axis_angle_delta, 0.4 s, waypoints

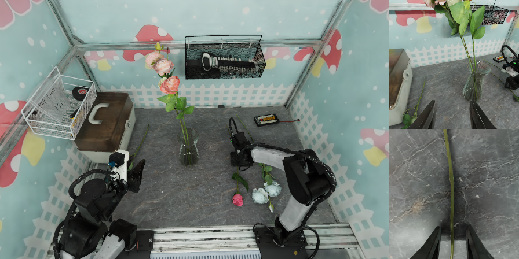R 342 -189 17, 34 -3 -94, -5 -100 2, 32. L 190 234 314, 93 -33 -17, -34 -94 0, 39. Camera -126 52 889, 61 -2 -79, -2 -100 1

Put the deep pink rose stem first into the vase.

right position: -0.1 0.2 -0.8; rotation: 0.45 0.44 0.78 1.2; gripper: 3.1
left rotation: -0.96 0.24 0.15 0.1; gripper: 3.8
